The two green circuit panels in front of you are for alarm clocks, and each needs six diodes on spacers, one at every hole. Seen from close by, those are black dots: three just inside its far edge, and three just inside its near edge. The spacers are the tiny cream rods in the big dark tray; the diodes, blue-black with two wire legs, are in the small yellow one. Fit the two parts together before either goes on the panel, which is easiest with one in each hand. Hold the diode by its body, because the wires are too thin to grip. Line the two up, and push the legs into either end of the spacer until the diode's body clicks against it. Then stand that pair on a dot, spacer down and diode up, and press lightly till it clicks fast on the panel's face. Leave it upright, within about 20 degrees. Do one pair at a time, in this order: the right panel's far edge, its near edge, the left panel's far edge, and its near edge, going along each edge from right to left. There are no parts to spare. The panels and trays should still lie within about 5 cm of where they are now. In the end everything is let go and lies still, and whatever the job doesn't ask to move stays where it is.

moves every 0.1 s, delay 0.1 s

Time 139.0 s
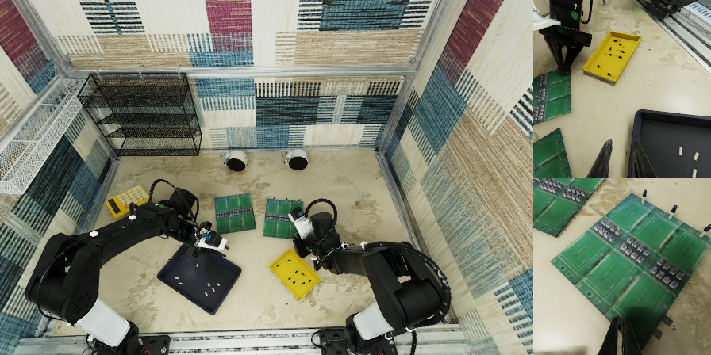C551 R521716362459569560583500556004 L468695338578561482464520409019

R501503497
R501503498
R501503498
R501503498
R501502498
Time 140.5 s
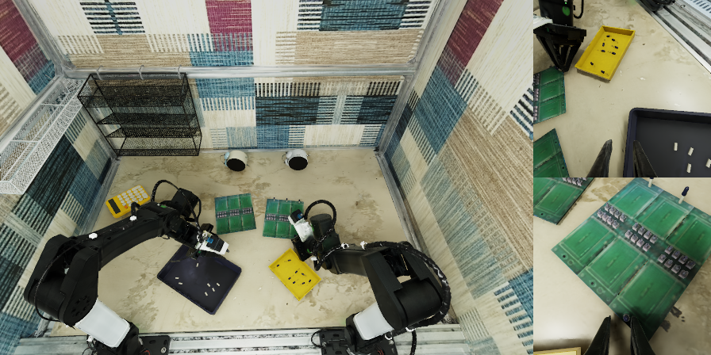C551 R521718359459572556582503557018 L467695335572567482459521411019

R495445520521501507500 L485500493508503513500
R495454515518495501495 L485501493508503513500
R495464509514488496495 L484502492508503513500
R494471502511483491500 L484503492508503513500
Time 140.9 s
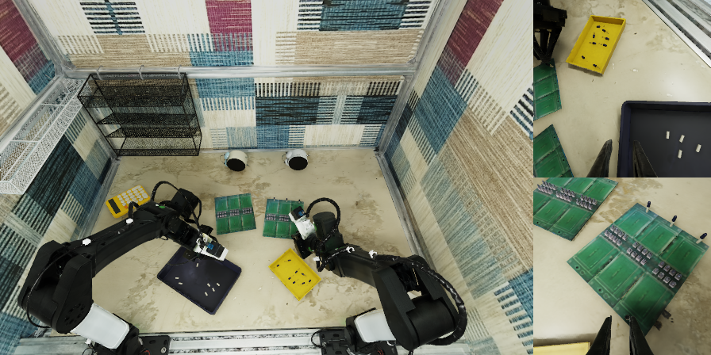C551 R520712358456569558579500561013 L465695333565574483453522414019

R493470500511480489500 L484504493508503514500
R493470498511478489500 L484505493507503514500
R493472496511477488500 L484506493507502514500
R492475494510477488500 L484506493508502514500
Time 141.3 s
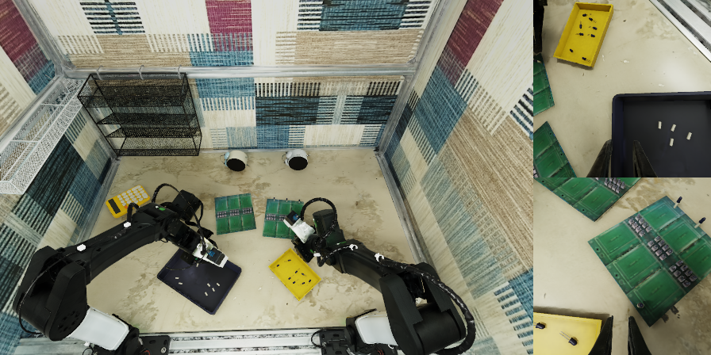C551 R519710354454575548566493575013 L463696331558580485449522417019

R492476493510477488500 L484506494508502513500
R491476493510477488500 L483508493508503513500
R491477494510476488500 L482511493507502514500
R492479494510476488500 L482513491506502515500
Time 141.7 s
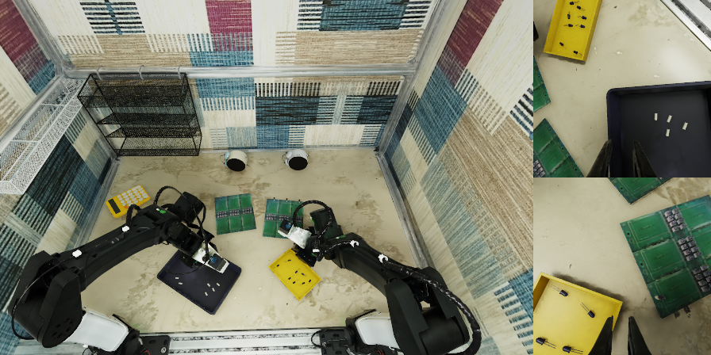C551 R518710346455583533543488590013 L462697330550586489443523421019

R493481495510477488500 L482513491506502515500
R493484494509477487500 L481513492506502514500
R494487496509477487500 L481513493507502514500
R495490497509478486500 L481513493507502514500
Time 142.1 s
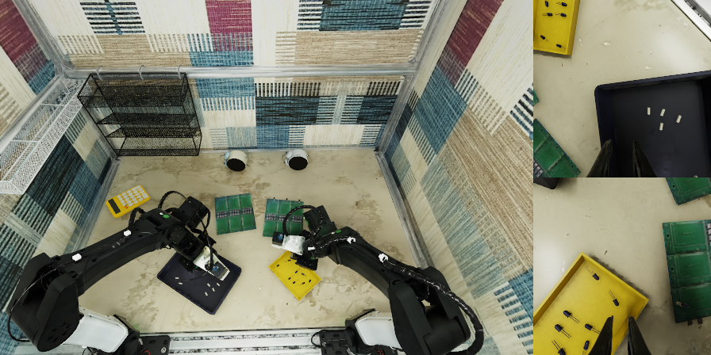C551 R516709339458589520517485597013 L460700328541591492438521424019

R497493498509479486500 L482512493507502514500
R497495498509478485500 L482512495507502514500
R496495499509478486500 L481512495508502514500
R496496500509478486500 L481512495508502514500
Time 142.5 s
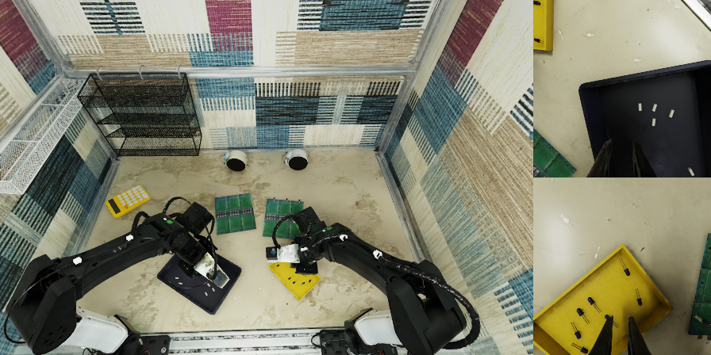C551 R515711333469594509491487599013 L459702326532595495433519428019

R496497501509479487500 L481511496508501514500
R496497501509479487500 L482510498508501514500
R495497503509480488500 L483510498508501513500
R495494508509485491500 L484508499507500511500
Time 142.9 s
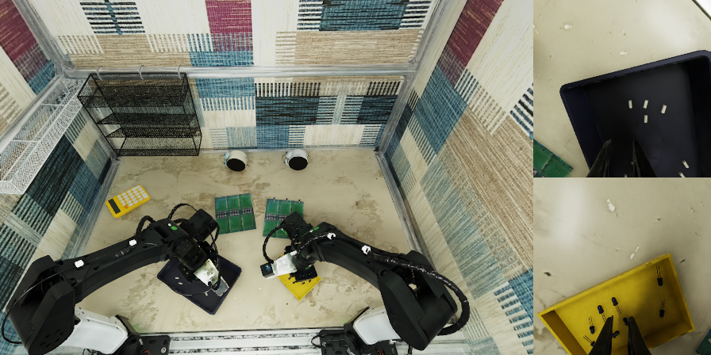C551 R515713327481598501467493594013 L457705324522597499428516432019

R495494510509488493500 L484508499506499510500
R495494511509489495500 L484507500506498509500
R493494510509489495500 L485507500506498509500
R493495510509490496500 L486506500506499508500
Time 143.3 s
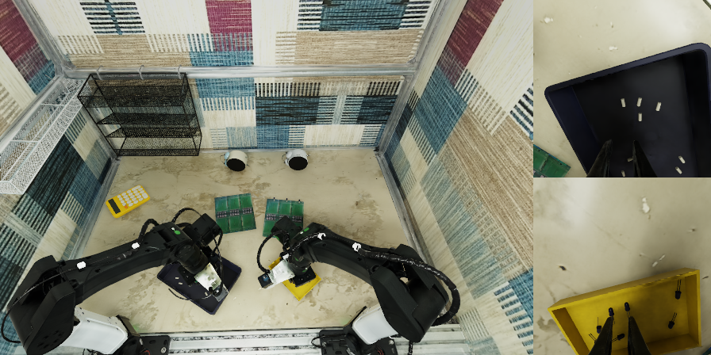C551 R515715324490599499454497589013 L456707323516599502426513434019

R492493513509493498500 L487504501505498507500
R492493513509492498500 L487505501505498507500
R492493512509491497500 L487505500506498507500
R491493512509492498500 L487505500505499507500
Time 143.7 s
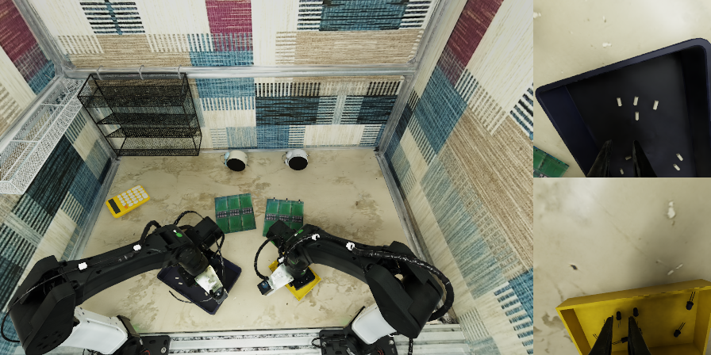C551 R515716322496600498447500584013 L455707323513599504425513435019

R492493514509495499500 L488504501504498506500
R492492517509497501500 L489502503504498505500
R492491518509499502500 L489502502504498504500
R491491517509499503500 L490502501503498504500
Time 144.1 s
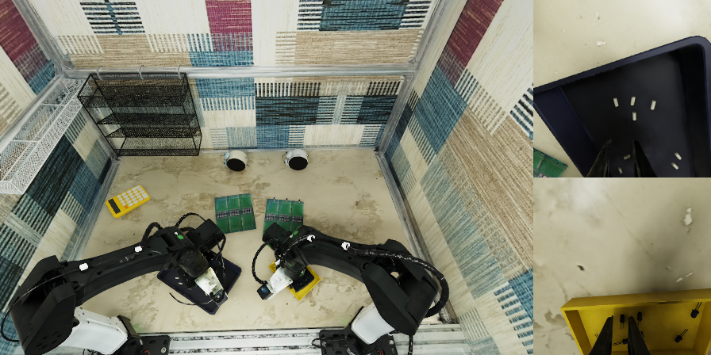C551 R515716322499600497443502582013 L454708323511599506424512436019

R491491517508499503500 L491501501503498503500
R491492515507499504500 L495500501502499502500
R492494511506499503500 L497500500
R495497507504500503500
